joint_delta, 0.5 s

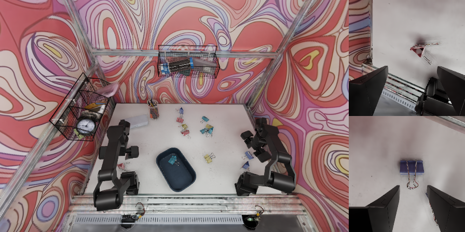R joints -18 73 51 -63 8 51, 198 -392 88, 6 -16 -99, -93 -36 0, 38. L joints 7 59 53 -87 -20 -7, 112 377 139, -10 33 -94, 21 -92 -34, 69. Camera -206 81 883, 64 0 -76, 1 -100 1

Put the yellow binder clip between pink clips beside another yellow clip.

R573494617378500502522 L500500500500500500501
